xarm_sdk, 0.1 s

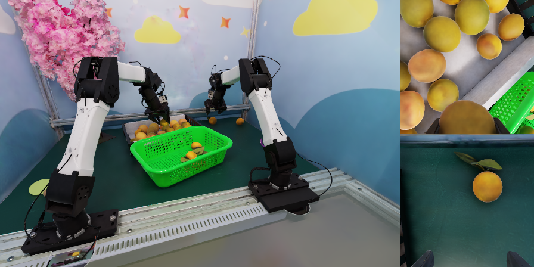R 572 -274 108, 54 -2 -84, -2 -100 1, 67. L 438 28 128, 19 -36 -91, -46 -85 24, 47. Camera -402 90 432, 88 -26 -40, -28 -96 0
right.set_servo_cartesian([571.5, -274.3, 107.7, 179.3, -33.0, -0.6])
right.set_gripper_position(603)
left.set_servo_cartesian([438.3, 27.6, 127.7, 165.2, -19.3, -23.4])
left.set_gripper_position(418)

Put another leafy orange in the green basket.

right.set_servo_cartesian([587.4, -288.2, 106.0, 179.7, -37.3, 0.2])
right.set_gripper_position(611)
left.set_servo_cartesian([446.4, 19.2, 136.4, 163.7, -22.2, -23.9])
left.set_gripper_position(366)
